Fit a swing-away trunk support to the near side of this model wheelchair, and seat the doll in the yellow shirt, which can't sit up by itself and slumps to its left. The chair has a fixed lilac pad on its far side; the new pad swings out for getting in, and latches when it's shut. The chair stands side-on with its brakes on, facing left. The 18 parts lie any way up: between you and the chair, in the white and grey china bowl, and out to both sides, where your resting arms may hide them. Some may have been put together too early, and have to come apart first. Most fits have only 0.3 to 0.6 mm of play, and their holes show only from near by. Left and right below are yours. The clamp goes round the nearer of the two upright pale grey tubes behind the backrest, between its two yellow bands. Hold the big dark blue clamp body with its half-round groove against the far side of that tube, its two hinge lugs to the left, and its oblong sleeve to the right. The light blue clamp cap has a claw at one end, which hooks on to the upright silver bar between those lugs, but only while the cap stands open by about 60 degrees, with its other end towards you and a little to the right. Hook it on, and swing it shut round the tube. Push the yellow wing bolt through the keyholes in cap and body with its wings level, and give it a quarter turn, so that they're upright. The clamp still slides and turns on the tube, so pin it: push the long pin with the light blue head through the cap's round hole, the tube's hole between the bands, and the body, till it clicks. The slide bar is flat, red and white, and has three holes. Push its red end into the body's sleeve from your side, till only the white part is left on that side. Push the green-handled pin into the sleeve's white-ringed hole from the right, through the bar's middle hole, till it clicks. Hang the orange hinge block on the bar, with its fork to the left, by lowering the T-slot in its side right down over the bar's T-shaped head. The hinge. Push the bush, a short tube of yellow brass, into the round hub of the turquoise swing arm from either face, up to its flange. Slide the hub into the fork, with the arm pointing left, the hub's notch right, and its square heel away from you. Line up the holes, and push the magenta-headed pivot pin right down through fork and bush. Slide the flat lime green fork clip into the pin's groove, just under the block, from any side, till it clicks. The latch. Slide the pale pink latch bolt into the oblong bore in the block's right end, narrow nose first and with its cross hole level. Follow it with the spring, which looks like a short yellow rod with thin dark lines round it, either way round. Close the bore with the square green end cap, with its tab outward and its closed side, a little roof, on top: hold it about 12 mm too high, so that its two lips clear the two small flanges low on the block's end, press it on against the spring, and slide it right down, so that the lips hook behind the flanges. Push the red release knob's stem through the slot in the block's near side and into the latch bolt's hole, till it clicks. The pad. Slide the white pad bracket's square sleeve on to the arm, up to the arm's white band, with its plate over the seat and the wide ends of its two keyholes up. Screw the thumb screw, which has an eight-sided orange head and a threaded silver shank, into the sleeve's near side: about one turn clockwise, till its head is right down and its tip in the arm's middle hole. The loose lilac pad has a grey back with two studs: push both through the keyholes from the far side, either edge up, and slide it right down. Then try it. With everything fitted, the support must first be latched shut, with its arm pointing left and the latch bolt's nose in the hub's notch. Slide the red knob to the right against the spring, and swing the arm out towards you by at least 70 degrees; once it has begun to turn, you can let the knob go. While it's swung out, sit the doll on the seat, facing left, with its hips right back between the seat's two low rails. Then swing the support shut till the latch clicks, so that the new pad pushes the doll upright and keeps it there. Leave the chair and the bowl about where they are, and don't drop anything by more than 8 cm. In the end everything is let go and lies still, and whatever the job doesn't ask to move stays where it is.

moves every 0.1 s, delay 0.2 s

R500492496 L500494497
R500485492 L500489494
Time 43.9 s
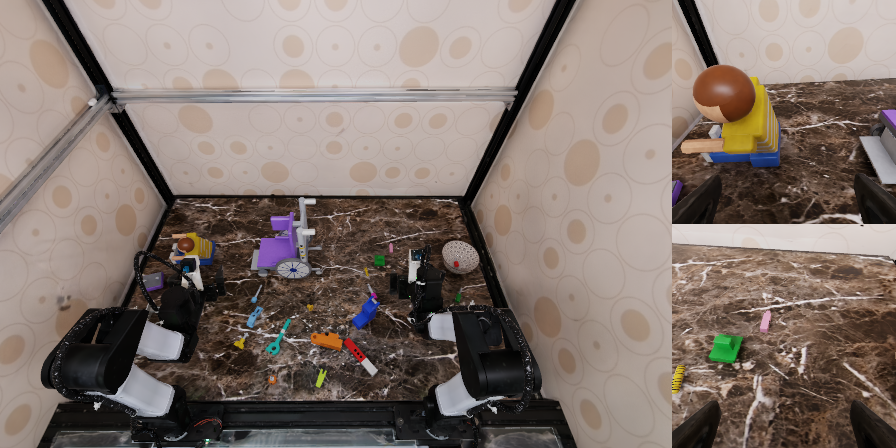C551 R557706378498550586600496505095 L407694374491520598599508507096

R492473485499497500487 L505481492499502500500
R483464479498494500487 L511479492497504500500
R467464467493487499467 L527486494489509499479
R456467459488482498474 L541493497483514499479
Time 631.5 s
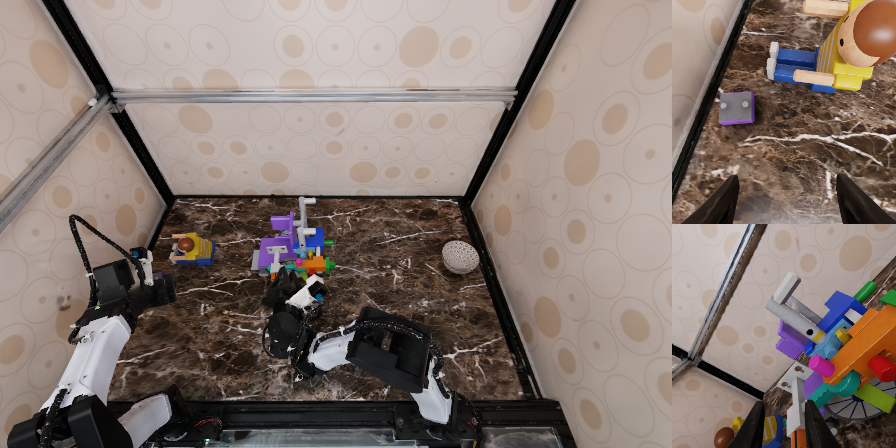C551 R474670359495497600559580505030 L383690357486573567597498522070

R574522504479492466500 L454528520508499504500
R578529504477493466500 L467523521507501504500
R580532503475493466500 L476519523507501504500
R579534499474492466500 L485512523507502504500
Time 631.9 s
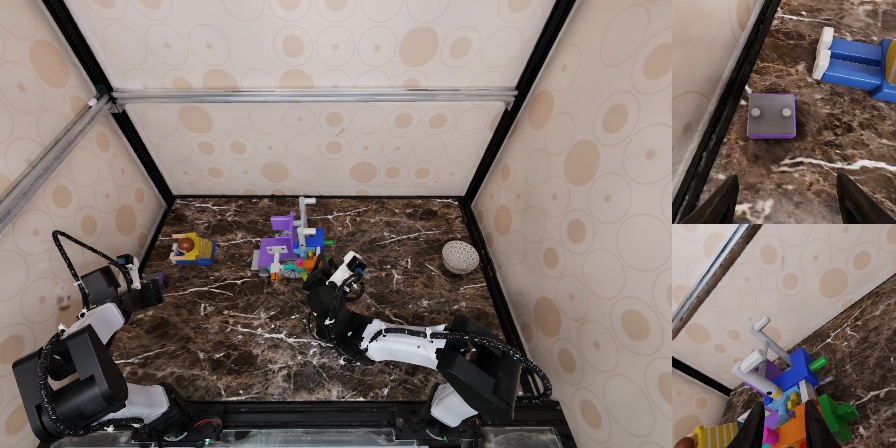C551 R499665364493512599576565497030 L367705361483573566596497528071

R579535495472491466500 L488505522507502504500
R577532487472489467500 L491497517506502504500
R575529482471488469500 L493493513505502503500
R565522476474486474500 L494491510505501502500
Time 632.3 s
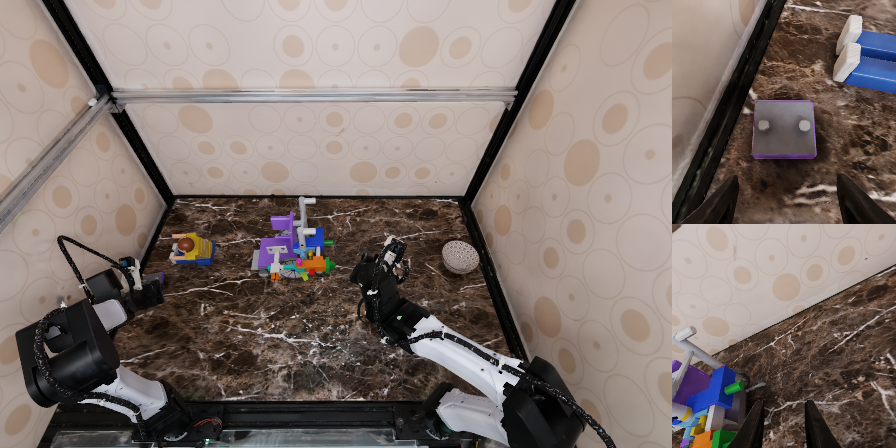C551 R528668368500533594590541485030 L363712365482572567596498528071

R557513474476484478500 L496493508504501502500
R542503472481483484500 L497495506503501501500
R533497473485483487500 L498496505
R521496473489484490500 L498497505
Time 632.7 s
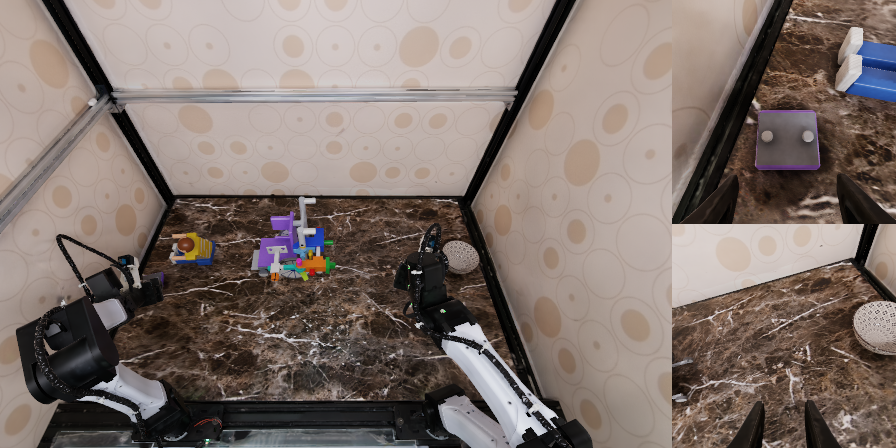C551 R554673364508555583597515481030 L362711367480570569596499528071

R516496475491486492500 L499497504
R509496479494488494500 L499498502
R506494483496490495500
R500494489499491497500
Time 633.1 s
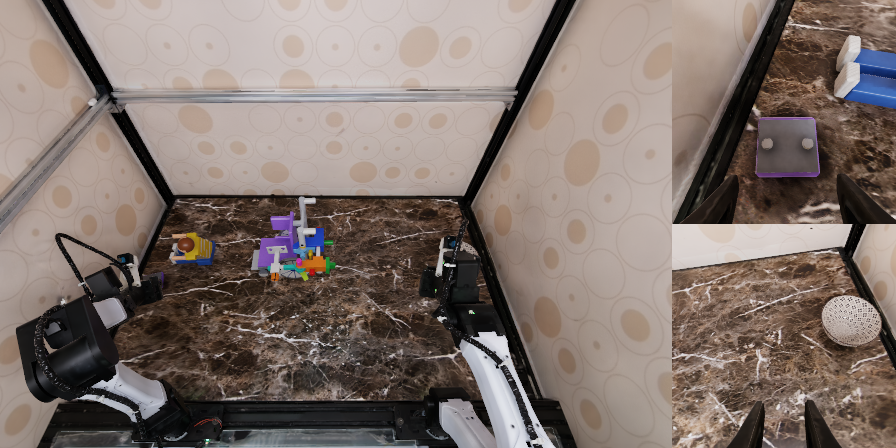C551 R565672357506564577599504488030 L361710368481569570596499527071

R497494493500493498500
R496494496502495498500
R496493498502496498500
R497492499503498498500
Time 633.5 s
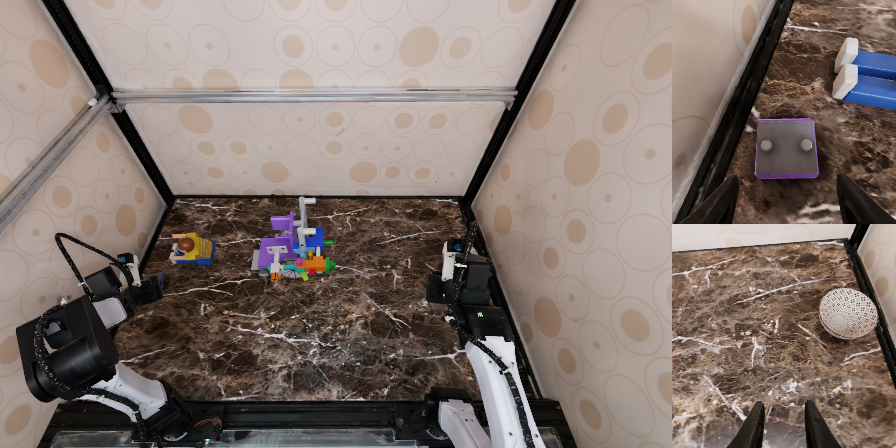C551 R566673354503568574600502494030 L361710368481568570596499527071

R498492499503498499500
R499492500503499499500
R499494501
R499497501
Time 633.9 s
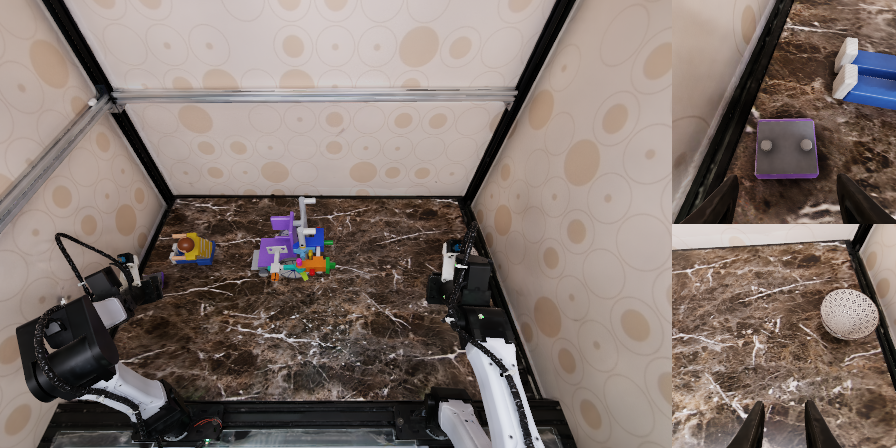C551 R566671353502566575600501496030 L361710368481568570596499527071

hold
hold
hold
L499505506
L497509511
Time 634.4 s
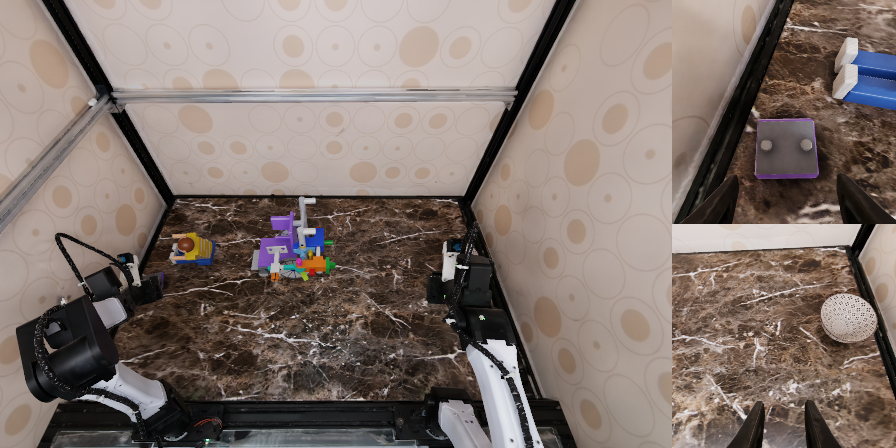C551 R566670353502566575600501496030 L361710368481568570596499527071

L496509512
L496508512
L496505512
L495504513
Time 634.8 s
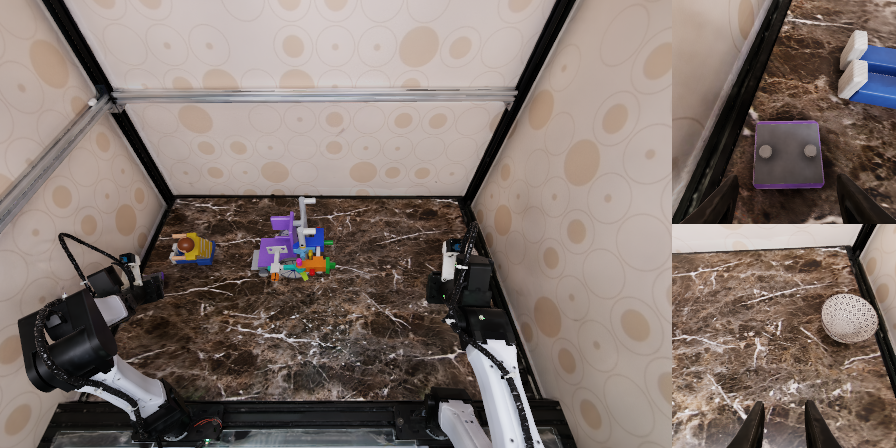C551 R566670353502566575600501496030 L360713370482570570596498526071

L496504511
L496502509
L496504507
L496505506501497500500
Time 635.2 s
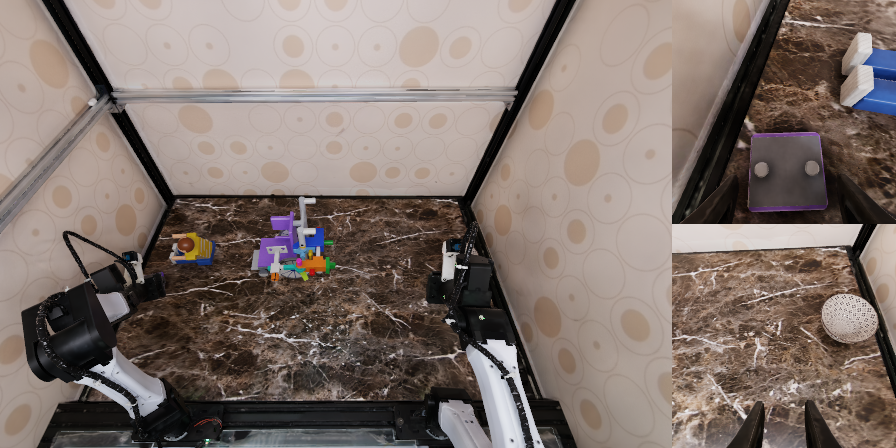C551 R566670353502566575600501496030 L360715373483569570597499525071

L496507506501497500500
L497505505501497500500
L497502504
L497500504
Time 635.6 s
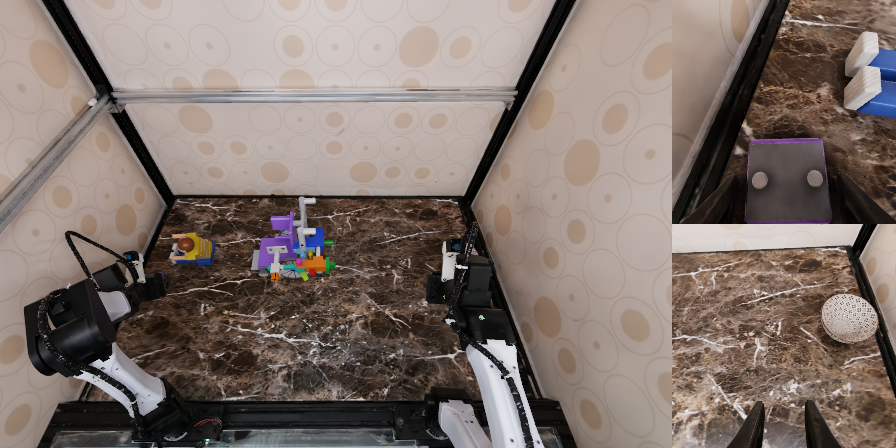C551 R566670353502566575600501496030 L359717374483569570597498525071

L497499503
L498500502
L499501501
hold
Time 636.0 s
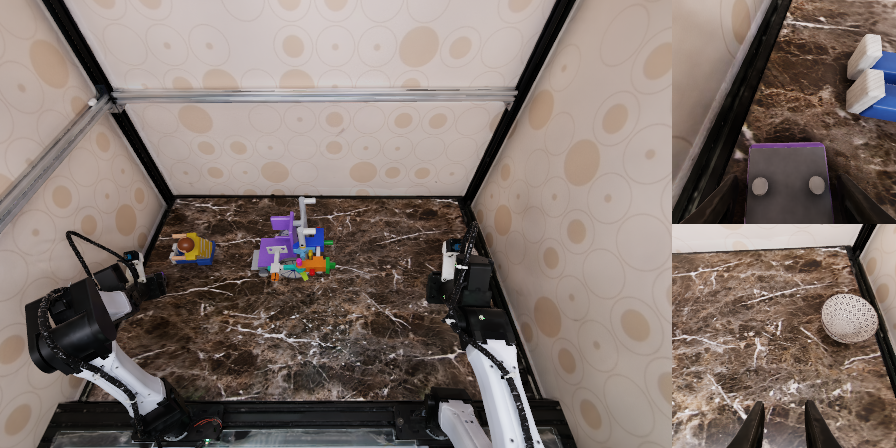C551 R566670353502566575600501496030 L359717375482568571596499526071

hold
hold
hold
L500500500499500500495
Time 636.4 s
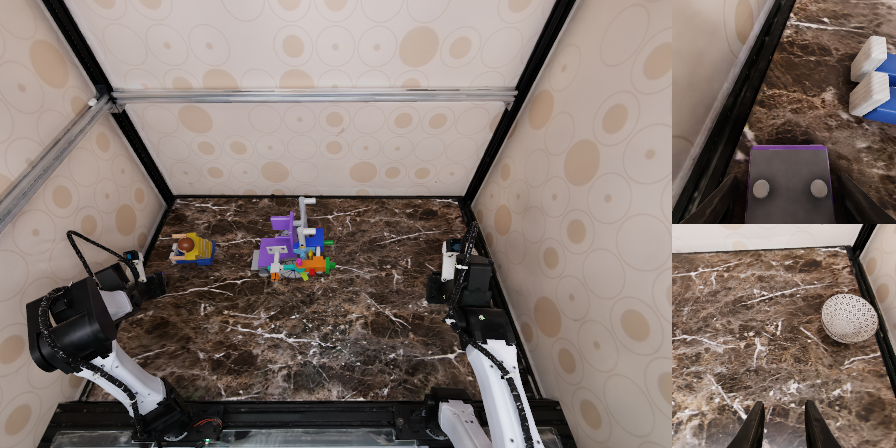C551 R566670353502566575600501496030 L359717375481568571596499528071

L500500500499500500495
L500500500499500500490
L501501499499500500490
L501502498499500499490
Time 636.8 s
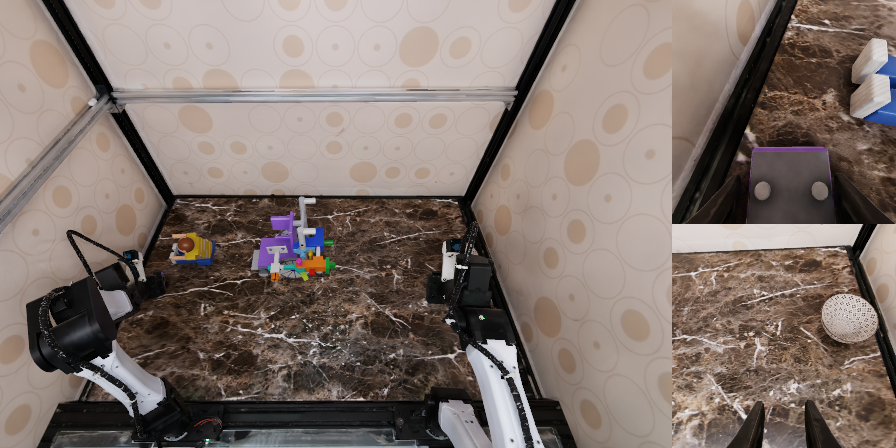C551 R566670353502566575600501496030 L358717376480568571596499528065

L501502498499500499490
L501502498499500499490
L501502498499500499495
L501502498499500499495
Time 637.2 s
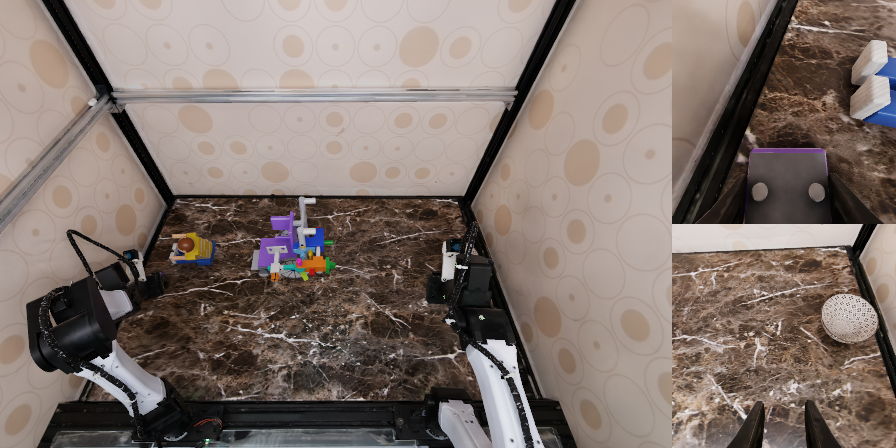C551 R566670353502566575600501496030 L358717376480568571596499528057

L501502498499500500495
L501502498499500500505
L501502498
L501502498
L501502498
L501502499
L501502499
L501502498
L501502499
L502502499
L502501499
L502501499
L502502499
L502501499
L502501499
L501501499
L501501499
L501502499
L501501499
L501501499
L501501499
L501501499
L501502499
L501502499
L501502498
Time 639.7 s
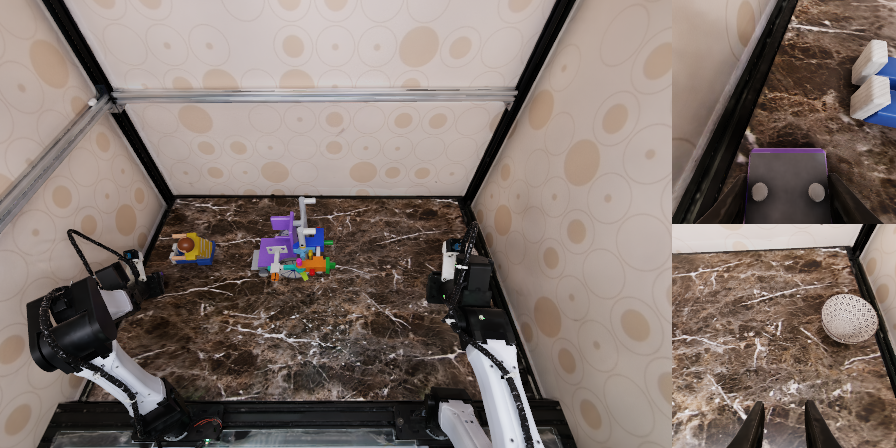C551 R566670353502566575600501496030 L358717376480568570596499528057

L502488498500501499500
L504474498500502499500
L526469492499513500500
L545465490500524501500
L566468485503536503500
L579477479504544502500
